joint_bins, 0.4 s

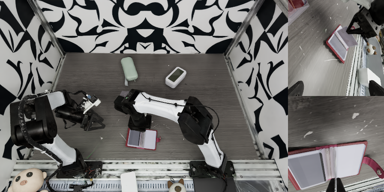R joints 60 124 100 -79 -1 68, 174 15 63, -14 -17 -97, -12 -97 19, 2. L joints 17 98 49 -74 54 77, 197 215 98, -11 -88 -47, -62 -31 72, 90. Camera -93 18 839, 51 -1 -86, 0 -100 1

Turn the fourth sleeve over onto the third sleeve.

128 128 128 128 128 128 0 128 128 128 128 128 128 255
